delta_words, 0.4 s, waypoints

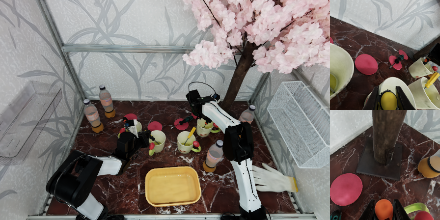R 280 769 663, 58 69 44, 66 -8 -75, 25. L -78 760 528, 44 29 85, 80 -55 -23, 25. Camera 886, 2 74 67, 100 -2 0

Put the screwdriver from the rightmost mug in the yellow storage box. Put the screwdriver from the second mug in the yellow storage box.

R right 3 up 49 away 6 tipaway 2 close 25 L left 5 up 47 away 2 tipaway 0 close 25
